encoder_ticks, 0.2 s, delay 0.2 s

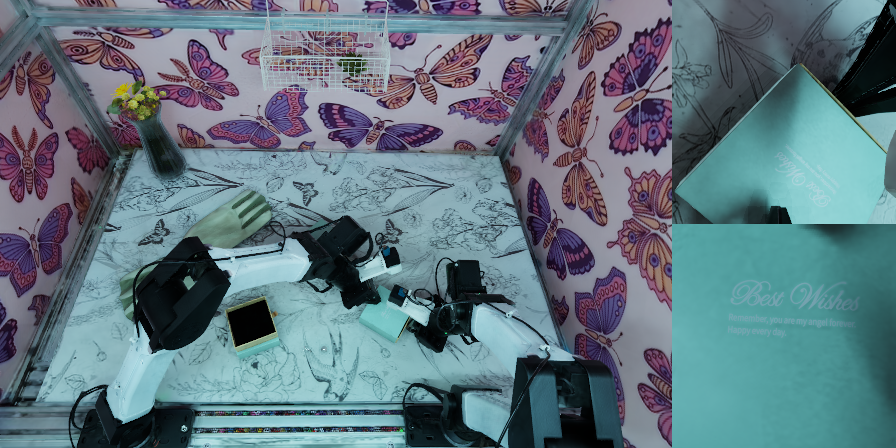R joints -2 71 25 -31 -24 -61, 196 -243 22, 20 40 -89, 88 -47 -1, 9. L joints -52 127 90 -23 33 13, 246 -161 51, -17 -66 -74, -92 -15 35, 0. Camera -93 -48 851, 56 -3 -83, -1 -100 3
2028,2852,2327,1691,1780,1353,9,1458,3497,3070,1787,2419,2193,0

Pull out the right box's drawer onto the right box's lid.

1886,2815,2318,1589,1781,1195,6,1457,3517,3053,1782,2404,2192,0
